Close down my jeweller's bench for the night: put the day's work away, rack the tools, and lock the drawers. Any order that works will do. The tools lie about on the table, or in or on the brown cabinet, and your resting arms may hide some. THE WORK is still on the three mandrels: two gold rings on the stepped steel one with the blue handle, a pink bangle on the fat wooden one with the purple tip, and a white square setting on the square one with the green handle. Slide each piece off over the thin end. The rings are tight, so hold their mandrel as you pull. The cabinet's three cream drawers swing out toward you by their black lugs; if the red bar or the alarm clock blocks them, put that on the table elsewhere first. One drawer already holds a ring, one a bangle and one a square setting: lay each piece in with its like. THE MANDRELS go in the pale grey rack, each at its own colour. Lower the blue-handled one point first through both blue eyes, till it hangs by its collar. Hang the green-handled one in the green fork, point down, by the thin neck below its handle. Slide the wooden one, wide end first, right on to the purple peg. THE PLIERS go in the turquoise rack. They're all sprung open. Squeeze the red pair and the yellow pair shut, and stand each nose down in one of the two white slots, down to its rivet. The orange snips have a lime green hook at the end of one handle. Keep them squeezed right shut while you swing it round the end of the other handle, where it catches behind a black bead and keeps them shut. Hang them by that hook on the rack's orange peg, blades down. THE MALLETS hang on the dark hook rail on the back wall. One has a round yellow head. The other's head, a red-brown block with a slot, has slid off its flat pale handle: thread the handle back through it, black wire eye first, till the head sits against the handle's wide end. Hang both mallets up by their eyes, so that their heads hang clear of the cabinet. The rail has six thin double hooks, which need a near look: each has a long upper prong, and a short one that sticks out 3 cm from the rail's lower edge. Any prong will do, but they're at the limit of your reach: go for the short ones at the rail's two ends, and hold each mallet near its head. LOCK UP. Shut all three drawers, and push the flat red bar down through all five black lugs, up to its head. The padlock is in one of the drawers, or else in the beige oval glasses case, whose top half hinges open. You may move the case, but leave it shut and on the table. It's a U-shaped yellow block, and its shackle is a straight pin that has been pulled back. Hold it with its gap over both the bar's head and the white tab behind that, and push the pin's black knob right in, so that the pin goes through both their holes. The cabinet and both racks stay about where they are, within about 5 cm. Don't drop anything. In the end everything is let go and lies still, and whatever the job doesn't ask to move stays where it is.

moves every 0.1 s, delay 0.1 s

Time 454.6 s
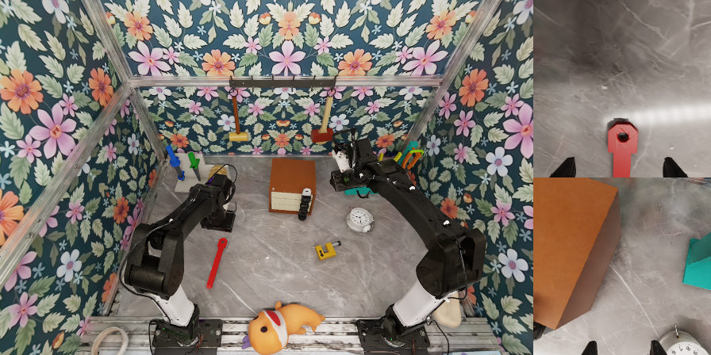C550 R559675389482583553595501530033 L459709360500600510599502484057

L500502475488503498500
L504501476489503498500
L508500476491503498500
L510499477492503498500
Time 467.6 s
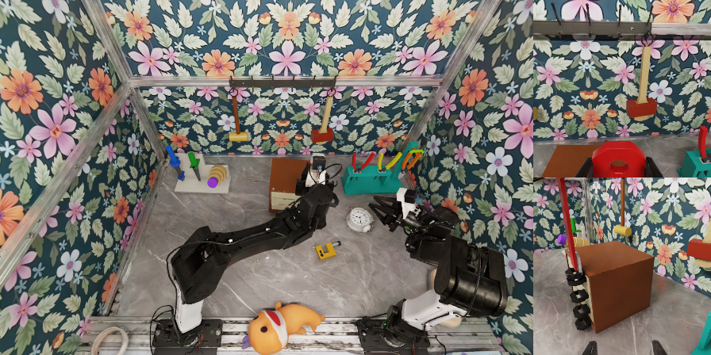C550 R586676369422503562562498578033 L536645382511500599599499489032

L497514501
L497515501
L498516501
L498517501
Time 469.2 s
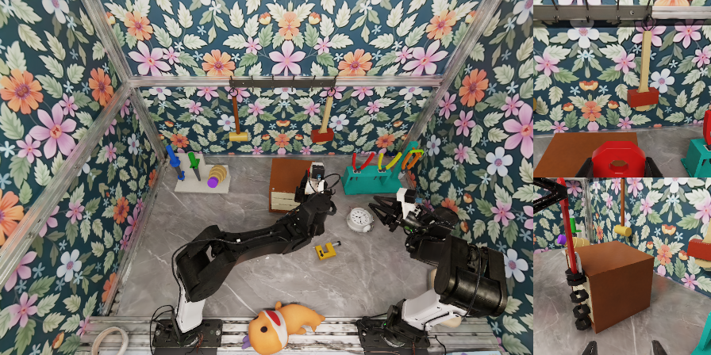C550 R586676369422503562562498578033 L536653382511501599599501489032

L498494500
L498494500
L498495499
L498494499
L498495499
L498495499
L498495499
L498501499
L499507499
L500514500
L500518500
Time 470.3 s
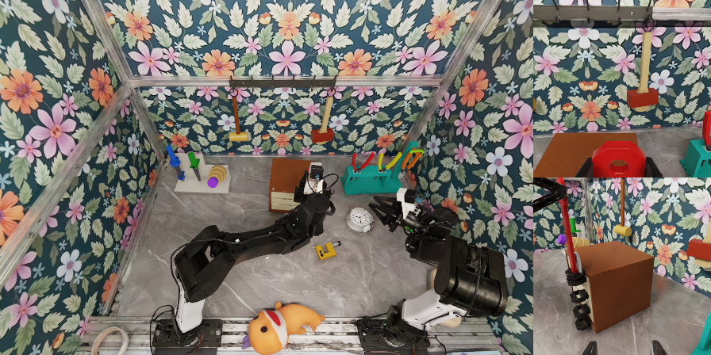C550 R586676369422503562562498578033 L536653382511500599599500489032

L501516501
L502518501
L503520502
L503520502
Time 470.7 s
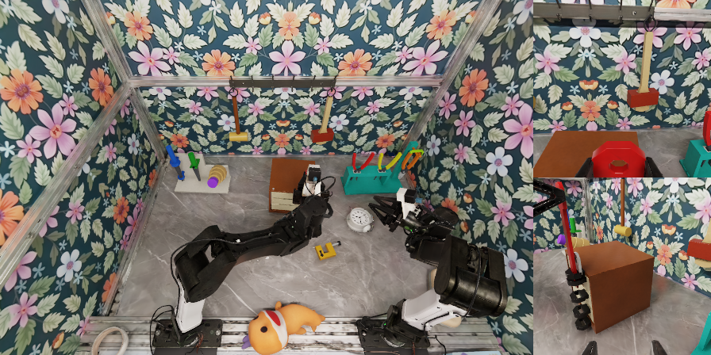C550 R586676369422503562562498578033 L535654381511499599599498489032

L504522502
L505524502499499503490
L505525503499499503490
L505526503499499503490
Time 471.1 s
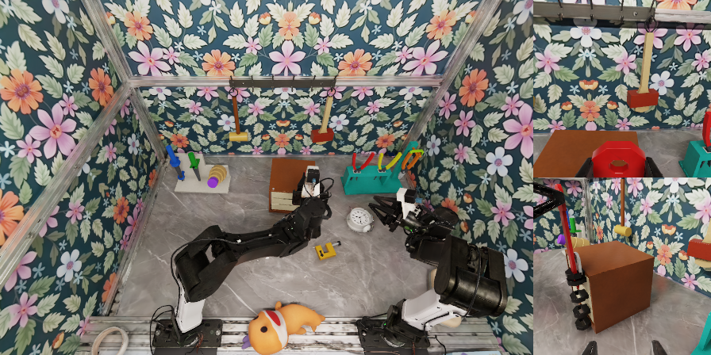C550 R586676369422503562562498578033 L535656381511498599599497489032

L504527502498499503490
L504524502499499503490
L504522502499499503490
L504519502499499503490
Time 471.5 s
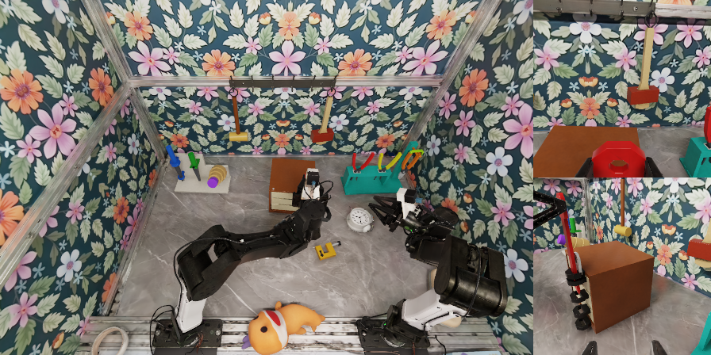C550 R586676369422503562562498578033 L535658381511498599599497489032

L504519502498499503490
L504518502498499504490
L504518502498499504490
L504516502499499503490
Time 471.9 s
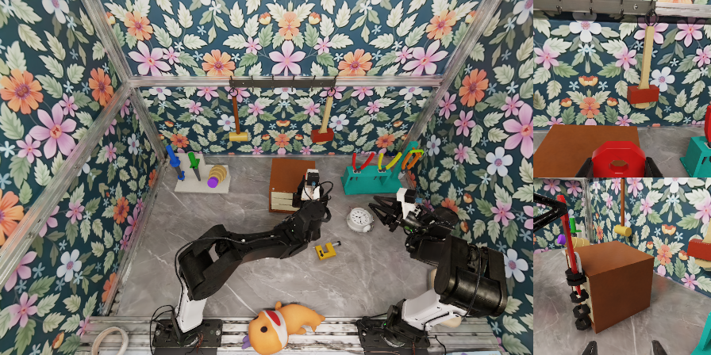C550 R586676369422503562562498578033 L535660382511499599599498489032

L502510501
L500502500
L499498500
L499498500
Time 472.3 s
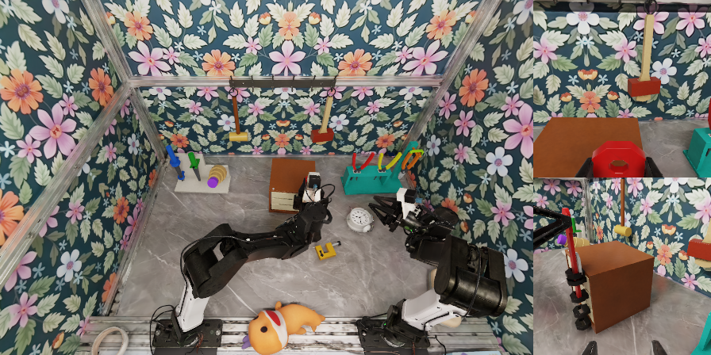C550 R586676369422503562562498578033 L536663382511500599599500489032

L500498500
L500498500
L500498500
L500498500
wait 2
L500503500
L500508500
L500512500
L500517500
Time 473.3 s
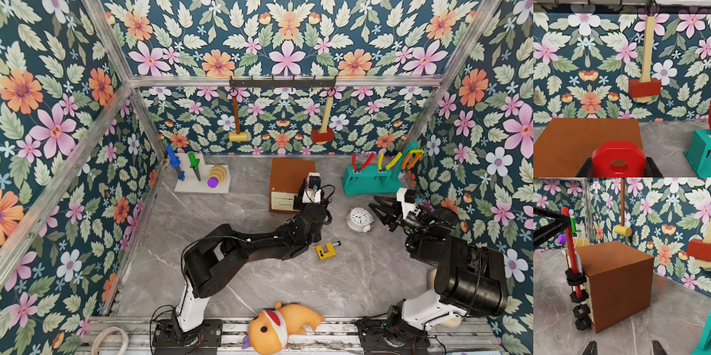C550 R586676369422503562562498578033 L536663382510499599599499490032

L501520501
L501520501
L501514501
L501511500
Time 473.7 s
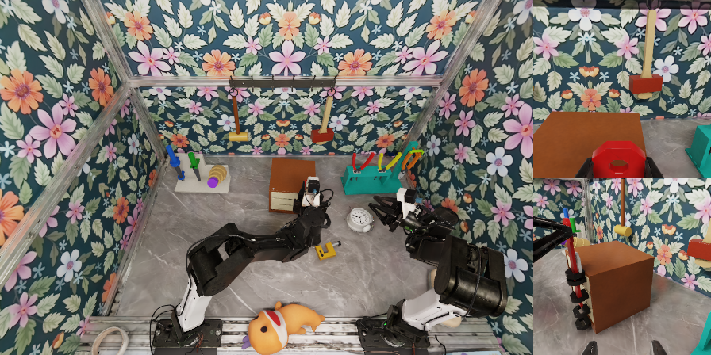C550 R586676369422503562562498578033 L536668382510498600600500490032

L500511500
L501512500
L501514501
L502516501
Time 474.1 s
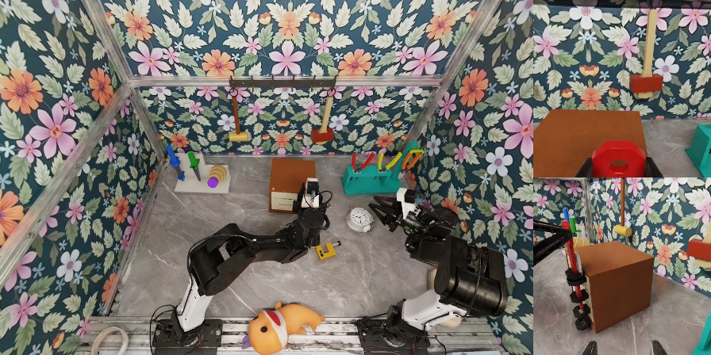C550 R586676369422503562562498578033 L536669382510498600600499490032

L501516501498501502490
L501513501498501502490
L501510501498501502490
L501507501
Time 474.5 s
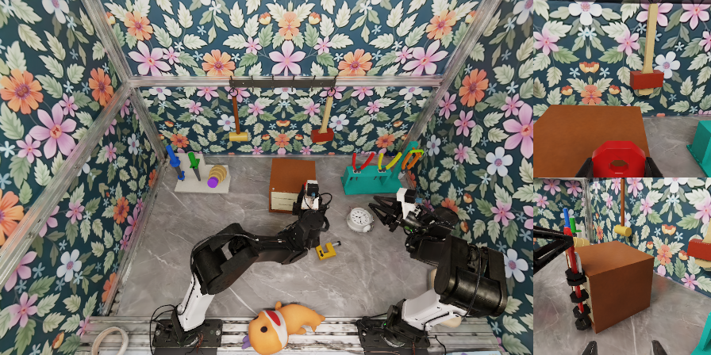C550 R586676369422503562562498578033 L536671382509498600600499491032

L501507501
L501507501
L501507501
L501507501
L501507501
L501506500
L500505500
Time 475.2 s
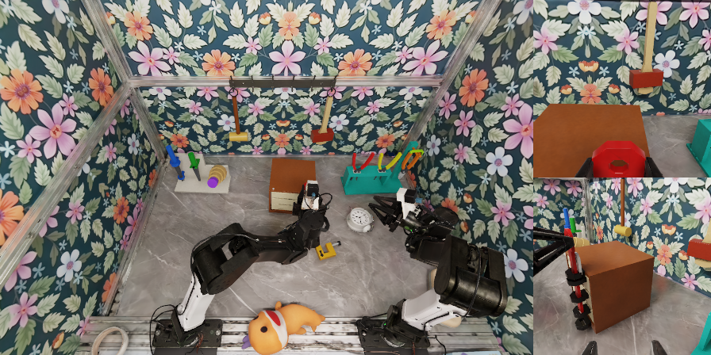C550 R586676369422503562562498578033 L536672382510499599599500490032

L500502500
hold
hold
hold
